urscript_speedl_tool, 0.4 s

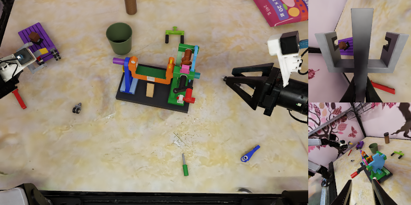R 169 466 264, -86 21 47, 51 42 75, 40. L -384 594 365, 12 71 70, 50 56 -66, 16. Camera 712, -1 91 41, 100 1 0

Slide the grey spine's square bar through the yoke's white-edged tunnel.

speedl(in_tool([0.026, -0.064, 0.122, -0.01, 0.21, 0.77]), a=5) # right
rq_move(93) # right
speedl(in_tool([0.221, -0.067, 0.041, 0.31, 0.68, 0.58]), a=5) # left
rq_move(255) # left
